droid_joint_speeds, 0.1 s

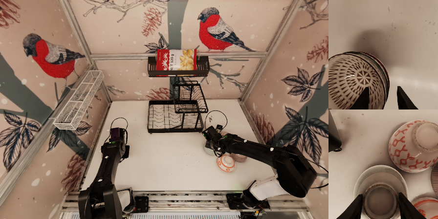R joints 34 86 48 -32 27 52, 297 -194 62, 49 -20 -85, -38 -92 0, 47. L joints 9 68 42 -43 -10 10, 246 375 86, 31 24 -92, 4 -97 -24, 38. Camera -107 112 855, 66 -1 -75, -3 -100 -2

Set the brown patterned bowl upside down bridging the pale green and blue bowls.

[0.00, 0.00, 0.01, 0.00, -0.01, 0.00, 0.91, 0.00, 0.00, 0.00, 0.00, 0.00, 0.00, 0.64]
